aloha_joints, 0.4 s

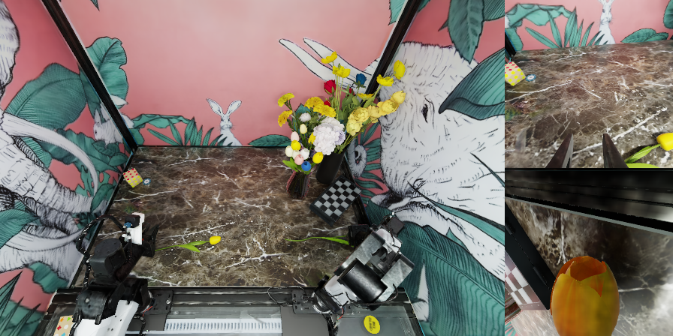R joints -50 81 36 -29 -26 38, 222 -456 41, 49 9 -87, -87 -5 -50, 3. L joints -4 2 19 -38 5 2, 195 273 180, 92 -17 -35, -18 -98 0, 28. Camera -118 -53 882, 63 -2 -77, 0 -100 2
[-0.062, 0.032, 0.330, -0.657, 0.087, 0.027, 0.30, -0.880, 1.421, 0.631, -0.512, -0.458, 0.671, 0.03]

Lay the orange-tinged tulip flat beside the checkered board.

[-0.062, 0.032, 0.330, -0.657, 0.087, 0.027, 0.30, -0.890, 1.438, 0.586, -0.457, -0.467, 0.682, 0.02]
